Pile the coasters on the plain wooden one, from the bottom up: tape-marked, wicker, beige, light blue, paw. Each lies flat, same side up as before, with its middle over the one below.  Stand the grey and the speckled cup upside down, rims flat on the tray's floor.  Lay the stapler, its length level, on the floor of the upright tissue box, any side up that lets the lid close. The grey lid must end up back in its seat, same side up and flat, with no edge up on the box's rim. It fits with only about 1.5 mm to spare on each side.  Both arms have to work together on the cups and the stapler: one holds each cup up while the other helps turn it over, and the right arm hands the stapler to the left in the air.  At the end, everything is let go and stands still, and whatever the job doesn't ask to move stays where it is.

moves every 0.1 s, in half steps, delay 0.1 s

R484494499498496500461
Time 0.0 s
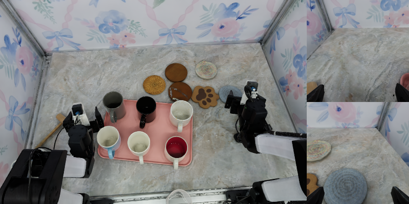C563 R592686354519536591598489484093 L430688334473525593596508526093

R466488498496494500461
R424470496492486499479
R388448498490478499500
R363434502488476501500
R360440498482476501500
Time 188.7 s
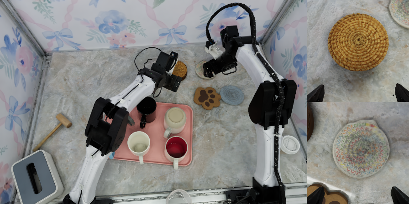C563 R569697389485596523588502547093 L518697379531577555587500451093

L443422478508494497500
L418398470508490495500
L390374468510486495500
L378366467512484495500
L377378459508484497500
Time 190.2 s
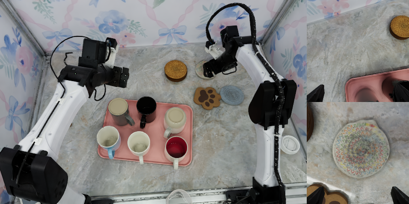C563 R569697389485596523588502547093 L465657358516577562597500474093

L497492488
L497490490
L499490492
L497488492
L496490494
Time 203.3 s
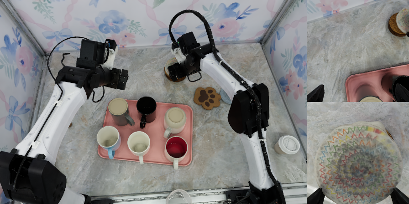C563 R529695384480592532589504545091 L465656356517577562596500473093

R502502528510504499490
R502490528512504499490
R502484530514504499490
R502482530514504499490
R502480530514504499490
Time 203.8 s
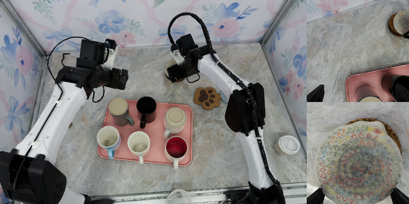C563 R529699385481593531589504545091 L465656356517577562596500473093

R500478530514504501490
R500478528514502501490
R500482524512502501490
R501486520510502501490
R501488516508502501490
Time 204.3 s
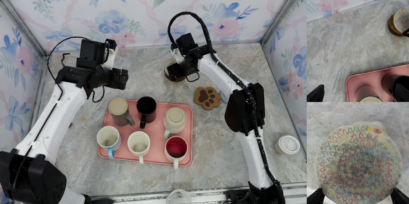C563 R529698387481592534590502544091 L465656356517577562596500473093

R499490510
R500494504
hold
hold
hold
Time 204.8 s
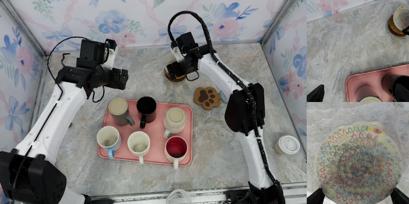C563 R528697389481591537590501544091 L465656356517577562596500473093

hold
R500500498
R500502498
R500508498
R502512498
R502518498
R502526494
R502526494
R502528494
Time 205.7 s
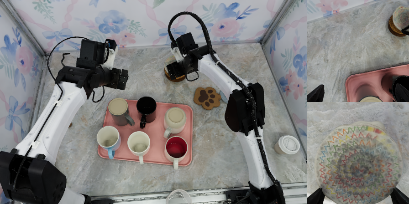C563 R528698389481591538590501544091 L465656356517577562596500473093

R502522494
R502522494
R503518492
R502514494
R503514492496500500514
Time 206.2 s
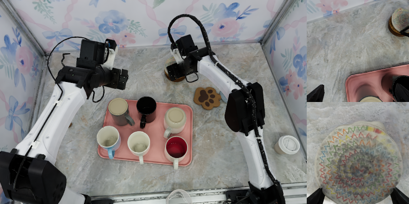C563 R528700389481591538590501544090 L465656356517577562596500473093

R503512492
R503514492
R503512492
R502510494
R500506496
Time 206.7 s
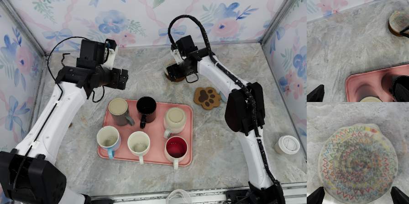C563 R529701389481591537590501543092 L465656356517577562596500473093

R500504498
R500504498
R500504498
R500504498
R500504498
R500504498
R500504498
R500504498
R500504496
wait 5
R500498496
R502496494
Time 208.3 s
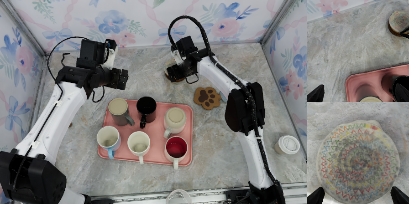C563 R529702388481591536590501543092 L465656356517577562596500473093

R505490488
R507478484
R507454482508498503500
R507424486514498505500
R503396492518498507500
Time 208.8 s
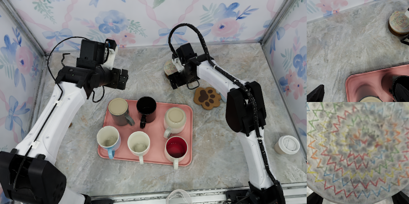C563 R532709382485594529590501543092 L465656356517577562596500473093

R503388492520500507500
R502404496516500507500
R502422494514498505500
R517442493508498503500
R535456487502496498500
